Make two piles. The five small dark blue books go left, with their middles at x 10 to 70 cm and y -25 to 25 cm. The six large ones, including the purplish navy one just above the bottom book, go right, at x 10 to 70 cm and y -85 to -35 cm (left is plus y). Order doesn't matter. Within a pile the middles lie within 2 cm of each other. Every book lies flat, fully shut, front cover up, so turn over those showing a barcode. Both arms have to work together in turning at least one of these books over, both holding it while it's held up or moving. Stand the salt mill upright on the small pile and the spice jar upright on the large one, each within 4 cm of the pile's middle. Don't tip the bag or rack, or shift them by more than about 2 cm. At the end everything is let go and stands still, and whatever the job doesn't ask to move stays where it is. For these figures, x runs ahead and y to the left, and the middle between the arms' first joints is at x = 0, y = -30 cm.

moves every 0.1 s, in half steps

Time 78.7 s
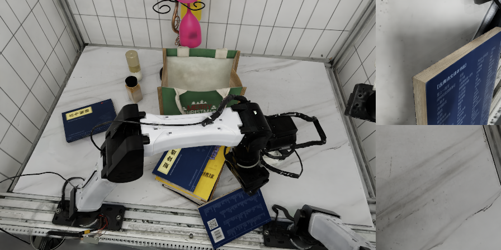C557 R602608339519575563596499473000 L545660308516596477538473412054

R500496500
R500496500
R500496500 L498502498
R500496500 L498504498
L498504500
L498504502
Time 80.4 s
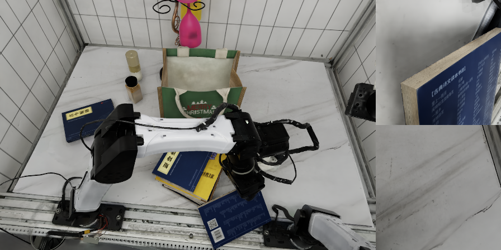C557 R602607339519575563596499473000 L545664306521595477537471412054

L521564488498498504500
L517546482494498505500
L518526476490500503500
L516488480485500493481
L517458488479500486481
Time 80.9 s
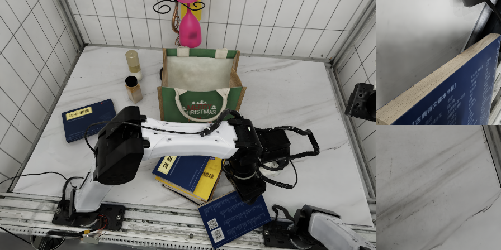C557 R602607339519575563596499473000 L547668303522594474536467413041

L517454488474500482469
L518450480468502479478
L520450474468504477474
L520462476474502480483
L509482489485502489491
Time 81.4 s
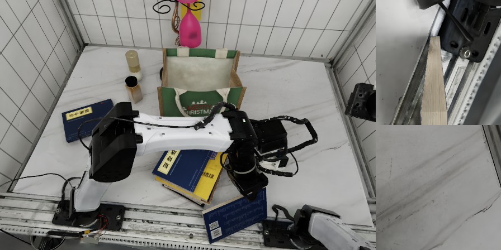C557 R602607339519575563596499473000 L548662300529587461533452419009

L505488493489500493491
L503462494492500495491
L501436492492500495491
L503416494492500497491
L510406495493500495491
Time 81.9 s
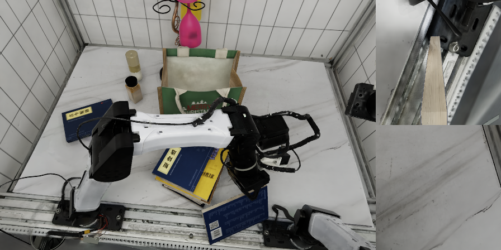C557 R602607339519575563596499473000 L549655300530586458532450420009

L491400515501496488491
L469406531509492485491
L442388547516486476491
L429364561523482468491
L423350565531482459491
